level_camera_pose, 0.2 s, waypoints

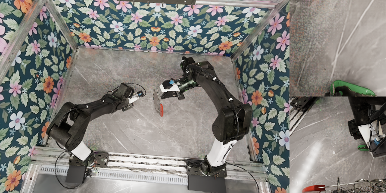R 97 685 303, -77 58 -26, -31 1 95, 1. L -95 860 352, 20 89 40, 42 30 -86, 6. Camera 884, 0 91 41, 100 0 0
R524671326423558474469501595001 L476715338520589540542530414006

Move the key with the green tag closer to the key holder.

R524671326423558474469501595000 L476715338520589540542530414004
